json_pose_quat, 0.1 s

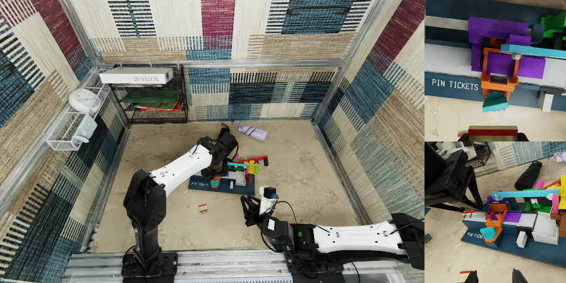R 181 -57 168, 87 43 -26, 30 -86 -42, 29. L 310 58 140, 25 -1 -97, -1 -100 1, 35. Camera -109 69 863, 63 0 -78, -2 -100 -1
{"right": {"position": [0.181, -0.057, 0.168], "rotation": [0.266, -0.793, -0.006, -0.548], "gripper": 0.029}, "left": {"position": [0.310, 0.058, 0.140], "rotation": [0.005, 0.992, -0.004, 0.124], "gripper": 0.035}}

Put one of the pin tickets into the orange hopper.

{"right": {"rotation": [0.267, -0.793, -0.005, -0.548]}, "left": {"position": [0.339, 0.051, 0.116], "rotation": [0.004, 0.991, -0.055, 0.121], "gripper": 0.032}}
